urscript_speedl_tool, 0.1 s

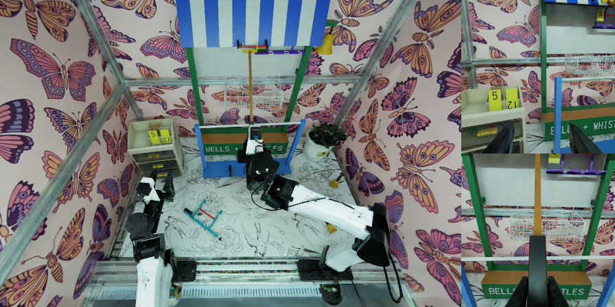R 71 478 461, 0 -3 100, 100 -3 0, 17. L -246 574 371, 13 -28 95, 99 1 -13, 50. Camera 903, -1 78 63, 100 1 0

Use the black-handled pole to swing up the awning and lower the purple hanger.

speedl(in_tool([0.102, -0.003, -0.081, 0.01, -0.08, -0.02]), a=5) # right
rq_move(255) # right
speedl(in_tool([0.000, 0.000, 0.000, 0.00, 0.00, 0.00]), a=5) # left
rq_move(111) # left
